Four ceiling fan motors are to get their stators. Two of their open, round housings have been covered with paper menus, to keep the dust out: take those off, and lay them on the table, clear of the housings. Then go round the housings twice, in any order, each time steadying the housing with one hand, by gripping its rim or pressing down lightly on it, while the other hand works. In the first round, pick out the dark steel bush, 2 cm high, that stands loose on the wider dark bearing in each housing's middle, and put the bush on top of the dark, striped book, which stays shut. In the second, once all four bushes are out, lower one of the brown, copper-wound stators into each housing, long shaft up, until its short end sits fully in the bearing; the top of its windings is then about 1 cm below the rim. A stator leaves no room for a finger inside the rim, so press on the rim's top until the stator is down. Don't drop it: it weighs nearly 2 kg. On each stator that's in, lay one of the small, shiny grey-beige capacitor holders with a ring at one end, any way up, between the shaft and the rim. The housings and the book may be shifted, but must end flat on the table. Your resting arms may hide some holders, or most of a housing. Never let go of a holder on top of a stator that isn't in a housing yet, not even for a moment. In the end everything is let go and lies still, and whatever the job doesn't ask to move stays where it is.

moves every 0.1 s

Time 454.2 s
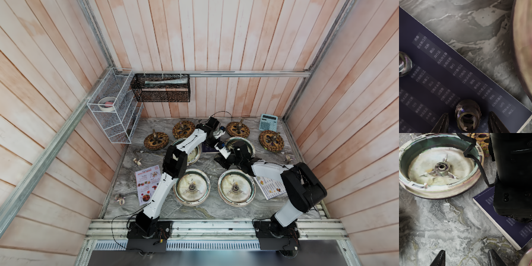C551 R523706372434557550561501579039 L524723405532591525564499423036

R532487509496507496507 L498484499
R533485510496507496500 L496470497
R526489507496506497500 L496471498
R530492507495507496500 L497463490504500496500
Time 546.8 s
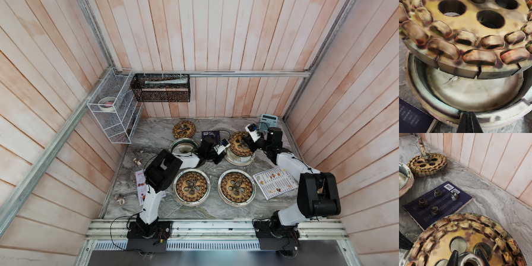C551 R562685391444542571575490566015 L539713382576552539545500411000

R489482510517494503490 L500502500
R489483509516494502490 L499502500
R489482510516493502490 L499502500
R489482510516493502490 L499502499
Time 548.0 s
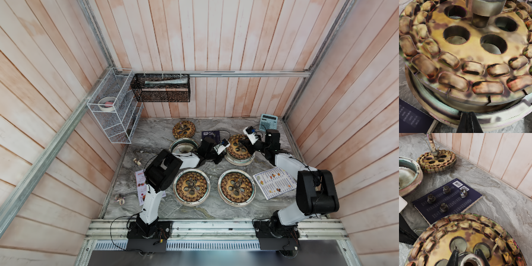C551 R559689390439543566571492570015 L539713382576552539545500411000

R501464517520501501490 L499502499
R500465516519500502490 L499502499
R500465516519500502490 L499502499
R501465516519501502490 L499502499
R500465516519500502490 L499502499
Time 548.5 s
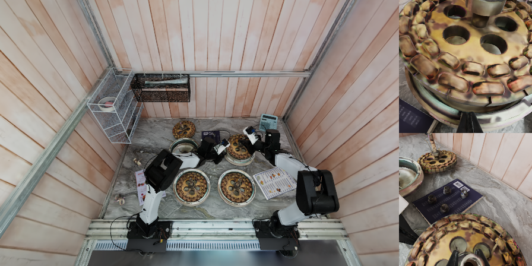C551 R558689389439543566571493570015 L539713382576552539545500411000

R500465517519501501490
R500465516519501501490 L499502499
R500465517519501501490 L499502499
R500465517519501501490 L499502500
R500465516519501501490 L499502499
R500465516519501501490
R500465516519501501490
R500469518518500501490
R501472520518500501490
R501474520517500501490
R500475520517500501490
R500476519516500501490
R500475519517500501490
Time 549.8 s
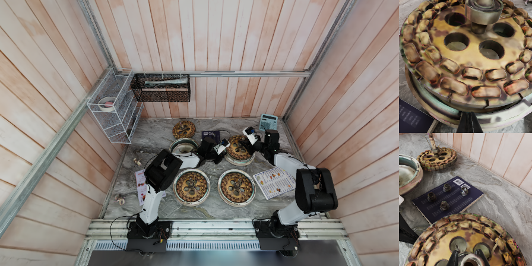C551 R558691390439544565571494570015 L539713382576552539545500411000

R500474519517500501490
R500474519517500501490
R500474519516500501490
R500472518517500501490
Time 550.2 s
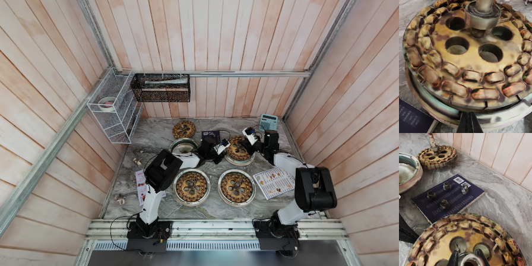C551 R558692390439545565571495571015 L539713382576552539545500411000

R500471518517500501490
R500470518517500501490
R500470518517500501490
R500470518517500501490
R500470518517500501490
R500469518518500501490
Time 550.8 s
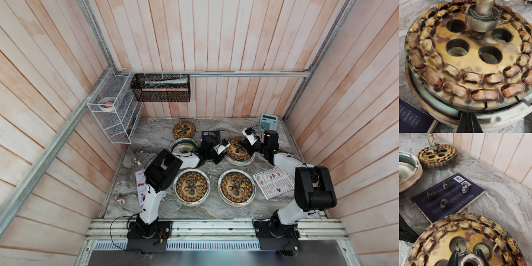C551 R559693390439546565571495570015 L539713382576552539545500411000

R500468518518500501490
R500467517518500501490
R499467517518500501490
R499468516518500501490
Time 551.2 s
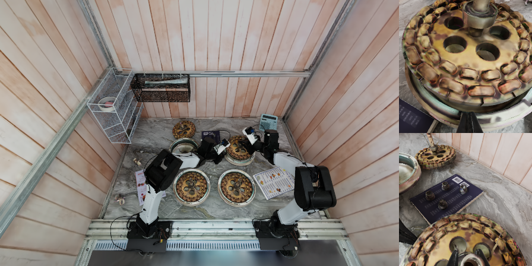C551 R559693391439545565571495570015 L539713382576552539545500411000

R499470514517500501490
R499472514517500501490
R499472514517500501490
R499472513517500501490
R499473512516500501490
R499474512516500501490
R499475513516500501490
R499478513515500501490
R499480513514500501490
R499483513513500501490
R499485513513500501490
R499487513512500501490
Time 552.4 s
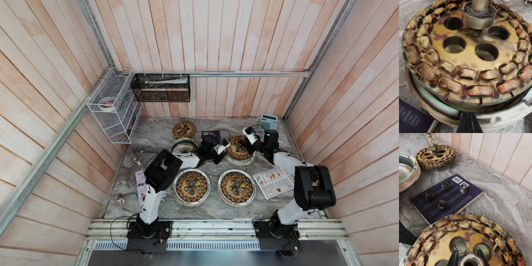C551 R559693391439545565571495570015 L539713382576552539545500411000

R499488513512500501490
R499489513511500501490
R499490513511500501490
R499489512511500501490
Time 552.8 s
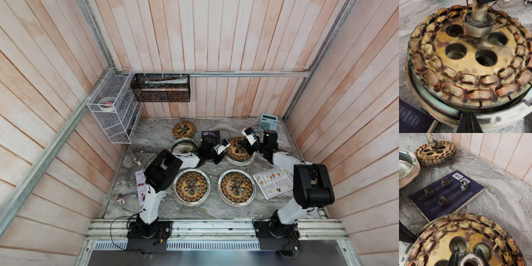C551 R559696391439547564571497570015 L539713382576552539545500411000

R499488512511500501490
R499486512512500501490
R499486511512500501490
R499487511511500501490
R499488511511500501490
R499489511511500501490
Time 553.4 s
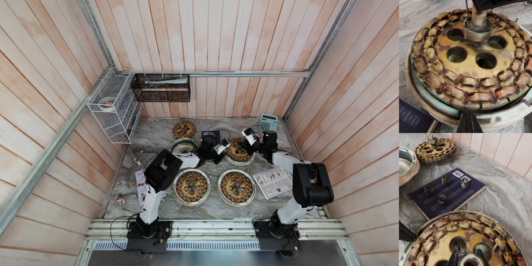C551 R559697391439548563571498570015 L539713382576552539545500411000

R499490510510500501490
R499491510510500501490
R499493510509500501490
R499496510509500500490
R499499510508500500490
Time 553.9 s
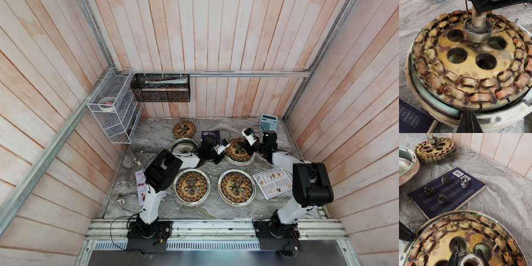C551 R559697391439548563571498570015 L539713382576552539545500411000

R499502509506500500490
R499505509505500500490
R500507508504500500490
R500509507502500500490
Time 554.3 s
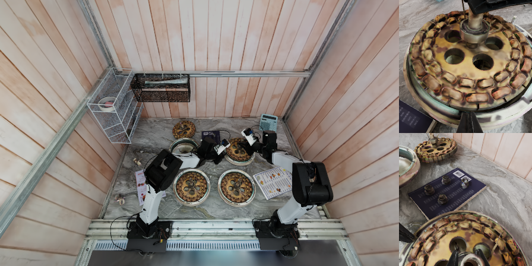C551 R558698392438548563570497571015 L539713381577551538545500411000

R500512506
R501514506500501500490
R501514505
R501514505
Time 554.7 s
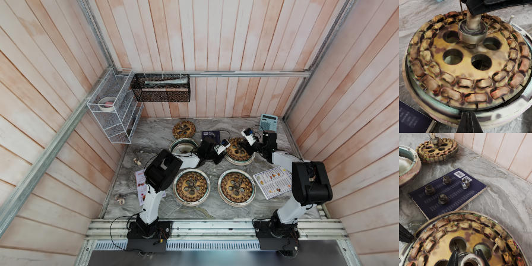C551 R558698392438547562569496572015 L539713381577551538545500411000

R501513505
R501513505
R501513505
R501513505
R501513505
R501513505499503500490
R501513505499503500490
R502513505499503500490
R503513506499503500490
R502513506499503500490
R502513505499503500490
R501509505500503501490
R502504504501503501490
R502498505503503501490
R502493505505503501490
R501488505506503501490
R502482505508503501490
R502477505509503501490
R502472505511503501490
R502466505512503501490
R502461505514503501490
R502455504516503501490
R502450504517503501490
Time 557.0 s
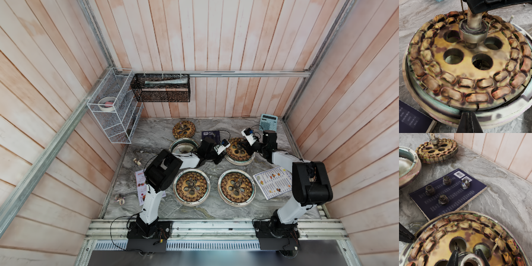C551 R559697392438547562570497572015 L539713381577551538545500411000

R502451504518503501490
R502454505518502501490
R502458506517502500490
R502462506516502500490
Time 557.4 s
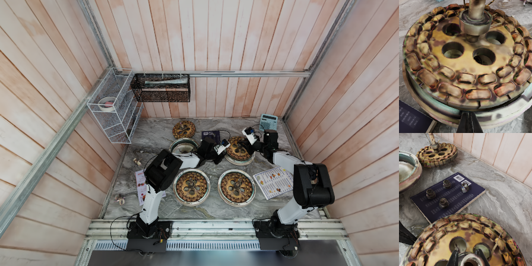C551 R559695391438546563570497571015 L539713381577551538545500411000

R502462506516502500490
R502462506516502500490
R502463507516502500490
R501467508516501500490
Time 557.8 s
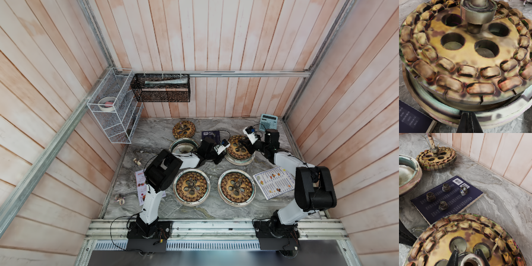C551 R559690391438544565571494571015 L539713381577551538545500411000

R501475509514501500490
R501484509512501500490
R500488510510501500490
R500488510510501500490
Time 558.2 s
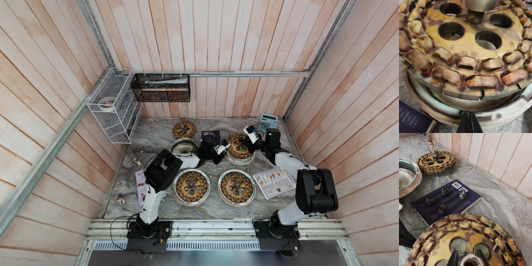C551 R559689391439543566571493570015 L539713381577551538545500411000

R500487510511500500490
R499485510511500500490
R499484511511500500490
R499482512512500501490
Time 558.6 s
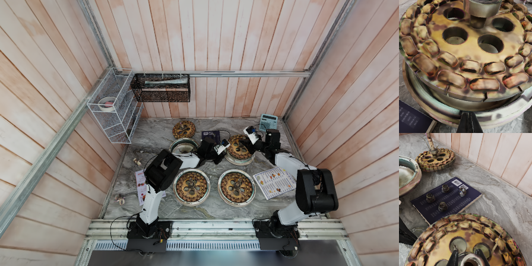C551 R559690390439544566571494570015 L539713381577551538545500411000

R499481512512500501490
R499481512512499501490
R498482514512499501490
R497484517512499501490
R497484517512499501490
R497485517511499501490
R497484517511499501490
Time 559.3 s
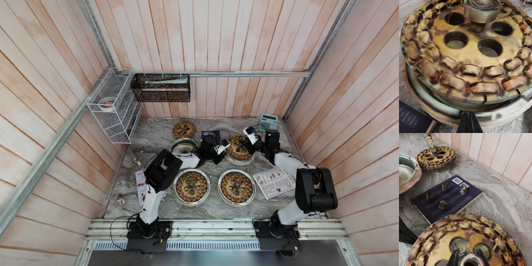C551 R559691390439545565571495570015 L539713381577551538545500411000

R498483517512499501490
R498483517512499501490
R498483517512499501490
R498483517512499501490
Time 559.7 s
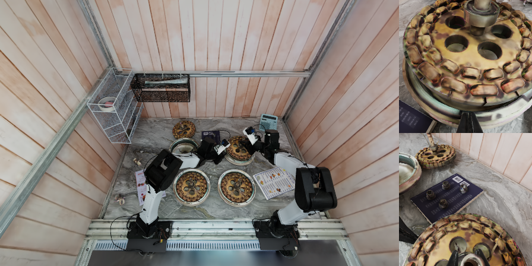C551 R559692390439546565571495570015 L539713381577551538545500411000

R498481517512499501490
R498480517512500501490
R498480517513500501490
R498480517513499501490
R498479517513500501490
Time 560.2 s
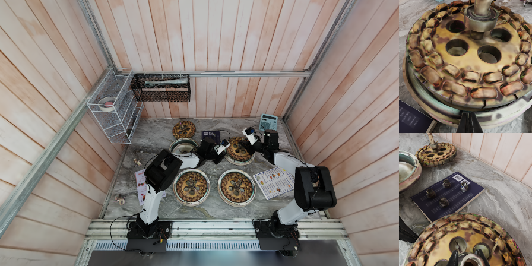C551 R559694390439547564571496570015 L539713381577551538545500411000

R499476516513500501490
R499472516515500501490
R499470516515500501490
R499470516515500501490
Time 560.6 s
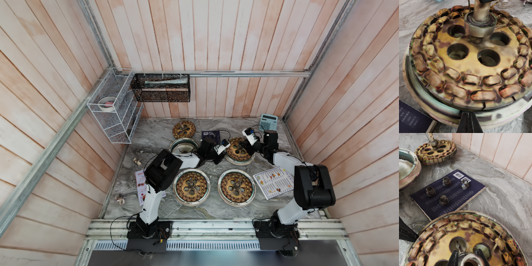C551 R559695391439548564571497570015 L539713381577551538545500411000

R499470516515500501490
R499472514515500501490
R499475512514500501490
R499478511513500501490
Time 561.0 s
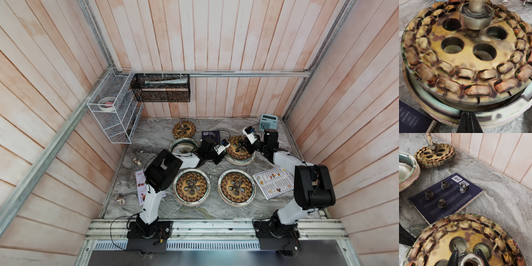C551 R559693392439546564571496570015 L539713381577551538545500411000

R499478511513500501490
R499481510512500501490
R499484510511500500490
R499486510511500500490
R499487510511500500490
R500489510510500501490
R500492511509500501490
R500495511508500500490
R500498511507500500490
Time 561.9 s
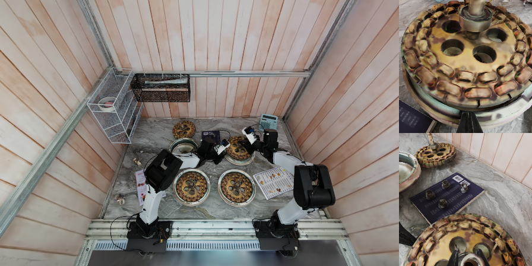C551 R558694392439547564571496570015 L539713381577551538545500411000

R501500511506500500490
R501501510506500500490
R501499510506500500490
R501497509507500500490
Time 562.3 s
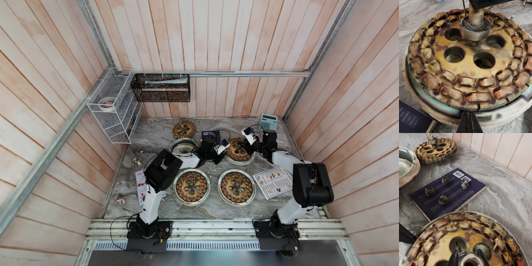C551 R558697392439549563571498571015 L539713381577551538545500411000

R501496509507500500490
R501495509507500500490
R501497509507500500490
R501498509506500500490
R501500508506500500490
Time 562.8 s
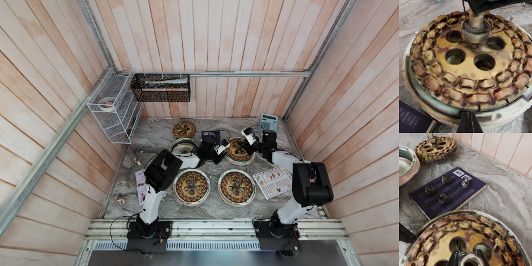C551 R558698392439549562571499571015 L539713381577551538545500411000

R501500508506500500490
R501500508506500500490
R501501507505500500490
R501503507505500500490
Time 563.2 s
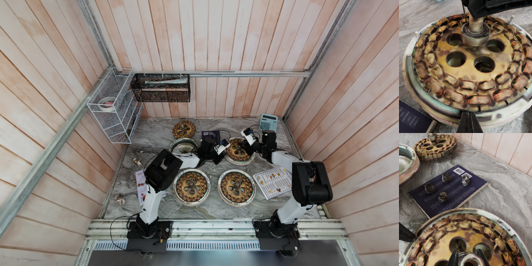C551 R558699392439550562571499571015 L539713381577551538545500411000

R501505507504500500490
R501507506503500500490
R501508506502500500490
R501507506
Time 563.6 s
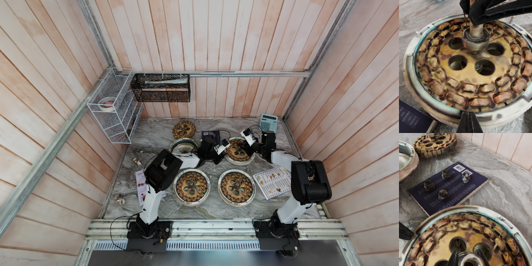C551 R558701392439551561571500571015 L539713381576552539545500411000

R501508505502500500490
R501511504500500500490
R501513504
R501513503
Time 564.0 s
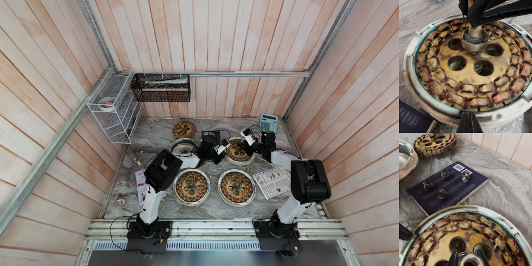C551 R558701392439551560571501571015 L539713381576551539545500411000

R501511502
R501509502
R501507502
R501507502
R501507502
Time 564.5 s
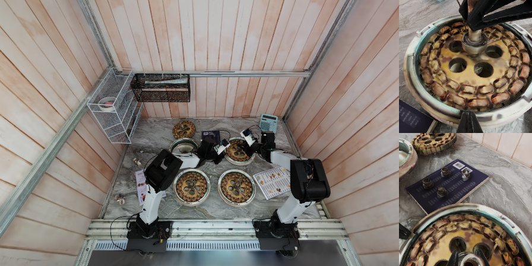C551 R558703392439552560571501571015 L539713382576552539545500411000

R501506502
R500504501
hold
hold
R500502501501500500536
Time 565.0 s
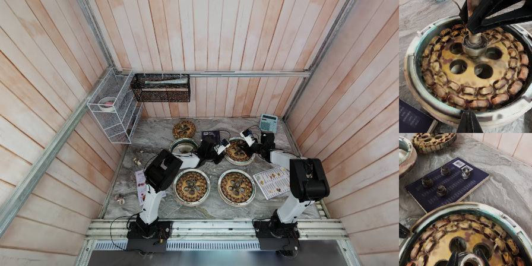C551 R558703392439551560570501571018 L539713382576552539545500411000

R500503500500500500536
R502508498498501499528
R508542485483505496500
R510570479472507494500
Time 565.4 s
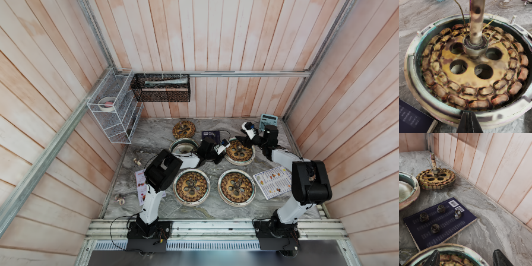C551 R555684398432530567566485574050 L539713382576552539545500411000

R512578479469508493500
R513579479468508493500
R514579479468509493500
R513579479468508493500
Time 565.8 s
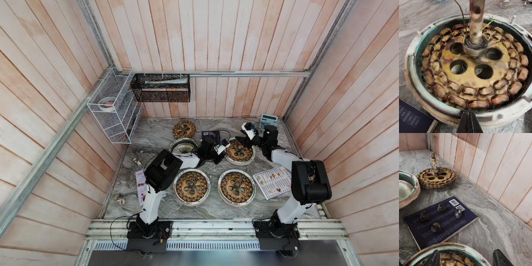C551 R555687398433533566566487574050 L539713382576552539545500411000

R512573479470508493500
R518548474475507494500 L498488498
R523521470481505495500 L495476497
R524496468486503497500 L483470502499498500500
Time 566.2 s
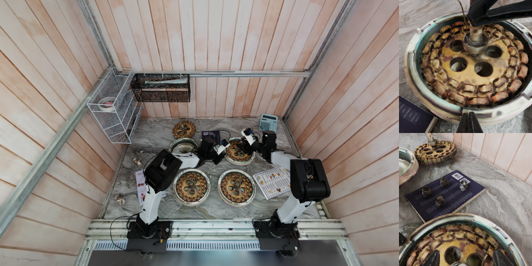C551 R560698393438545564570496571050 L538714381574555538546499411000

R524477468490501498500 L475464507499495498500
R514482472490499498500 L481459512503495494500
R499484473489497499500 L480447521508493491500
R487483475489495499500 L480442526510492488500
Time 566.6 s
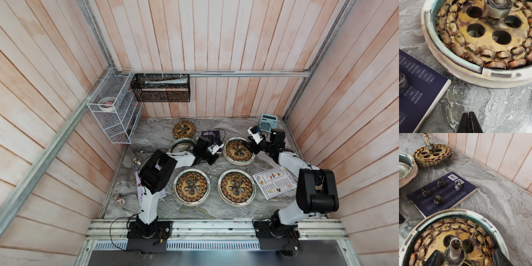C551 R565690390440546565572495570050 L527717381566564538554495416000

R485482476490495499500 L483443525511492488500
R475483478492495499500 L480444530511490488500
R469490479492495498500 L479445531511490488500
R469497480491496498500 L481446530511490488500
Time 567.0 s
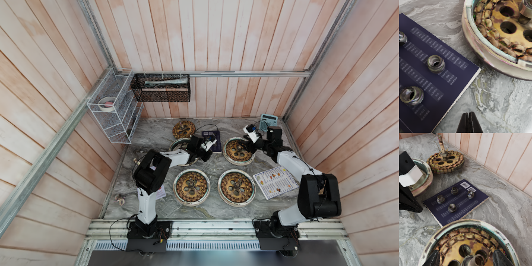C551 R556684386435546560566495575050 L517715387561565545564494423000

R469502483491497498500 L477446531512489488540
R468504486492498498500 L475445532512489489540
R469505488493498498500 L478445531512490489536
R467510491494498498500 L476444533513489489512
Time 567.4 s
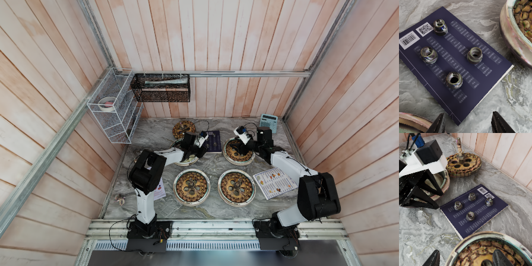C551 R544684383432547556561496579050 L506713393555565553573492432045

R467516494493499498500 L475445534513489489507
R467520494493499497500 L475447534512489490500
R466521494493499497460 L474446535512488490500
R466520495494499497460 L475442536513488491500
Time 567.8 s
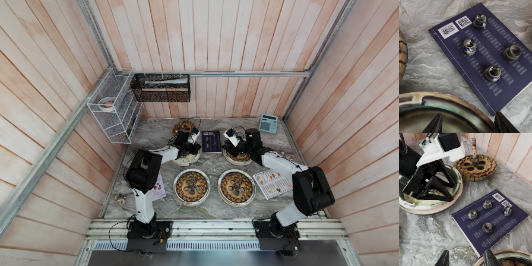C551 R531689381429548552557497582021 L494714398547567558582491444048

R467520496494499497469 L477438538515489491500
R480515497494500497490 L488437533516493491500
R479513498495500498500 L487438534517493491500
R474513498496499498500 L485438536516492491500
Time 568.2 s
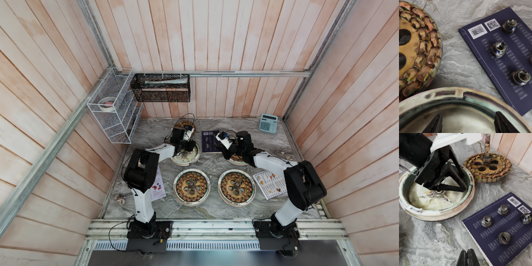C551 R522694381428549549555497584000 L486712403540568562588490454048

R466517497495498497500 L479437541516490491500
R475515496495499497500 L485439537517493492500
R477514497495499497500 L485444537516492492500
R475514499496499497500 L484449537514492493500
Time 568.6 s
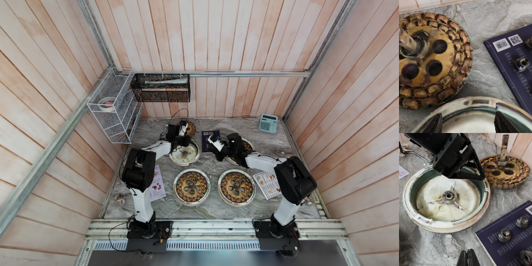C551 R511697380425548546551498586000 L478708409534566567592490463048

R470518499495499496500 L481449540514491493500
R476517496495499496500 L484453537514493494500
R482515496495500496500 L488459534513494494500
R487512499495501496500 L493462532512496494500
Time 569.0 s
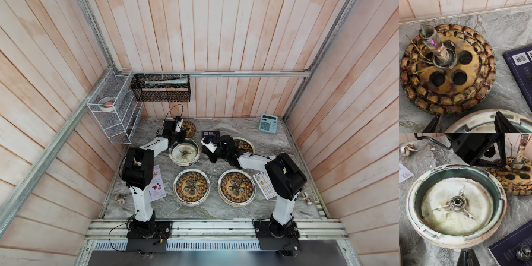C551 R503701379424549543548498588000 L471706415528566570595489472048

R486511500496500496500 L494460534513496494500
R487512497495500496500 L494458533513497494500
R490512496495500495500 L495457530514497495500
R493512497495500495500 L497458528514498495500
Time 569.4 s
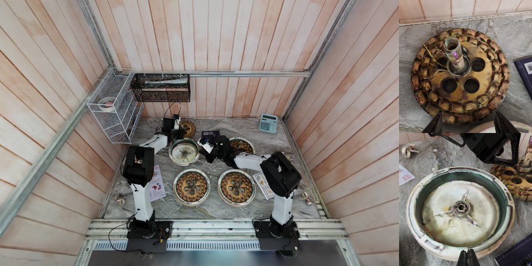C551 R498703379423548542547498588000 L468705419525566571597489477048

R494511498495500495500 L499459527514499495500
R494511498495500495500 L499459527514499495500
R494512497495500495500 L498458528514499495500
R494511496495501495500 L499458527514499495500
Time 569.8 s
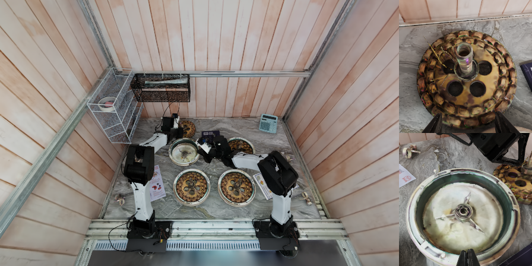C551 R495704379423548541546498589000 L466706422523567571597488479048

R497511496495501495500 L501458525515499495500
R500509497495501495500 L503459522515500495500
R502508498495501495500 L504459520515501495500
R503508499495501495500 L505459520515501495500
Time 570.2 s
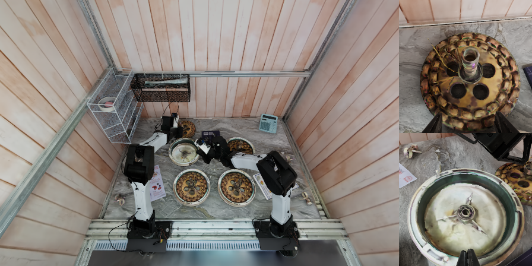C551 R494704379422548541546498589000 L465705422522567571597488481048

R503509498495501495500 L505459520515501495500
R503509498495501495500 L505460520515501496500
R503511497494501495500 L504464518513502496500
R504512496494501495500 L504472513511502497500
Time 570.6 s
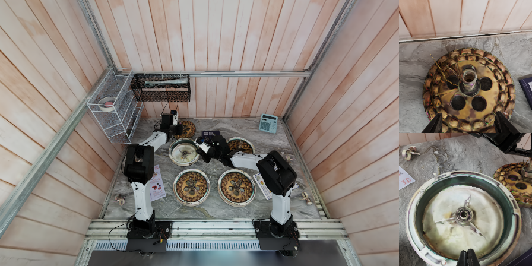C551 R494703380423548542546497589000 L465701426523562575597488481048

R504513495494501495500 L503479508508502498500
R504511494495500496500 L503487504505501499500
R502507496497500498500 L502491501503501499500
R500503497 L501493500
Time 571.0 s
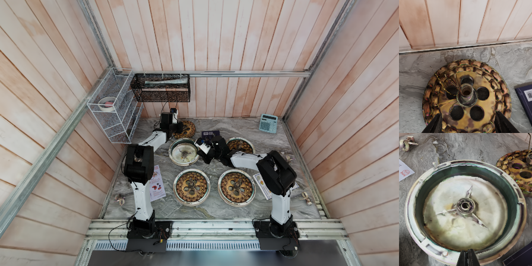C551 R495706379425553540547500588000 L466697428525557578597487479048

L501495499
L500496498
L500497498
L500499498
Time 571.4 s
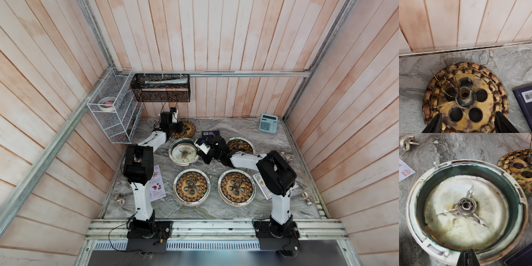C551 R495706379425553539547500588000 L466695428526556579597487478048

L500502498
L500504499
L500504499
L500504499
L500504499
L500504499
